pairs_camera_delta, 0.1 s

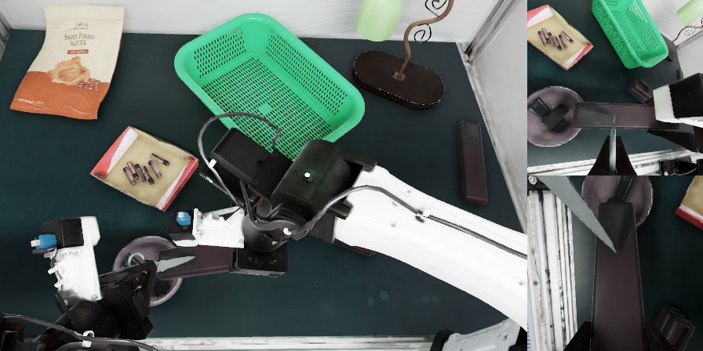R -31 109 572, -35 44 83, -1 -88 47, 47. L -148 121 499, 32 -36 88, 87 -25 -42, 4. Camera 728, 5 -47 -88

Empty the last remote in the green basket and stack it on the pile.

R: position x=+0 y=+0 z=+0 rotation rx=+0.0 ry=+0.1 rz=+0.1 grip=-46 | L: position x=+5 y=+3 z=+6 rotation rx=+0.1 ry=+1.0 rz=-0.4 grip=-4
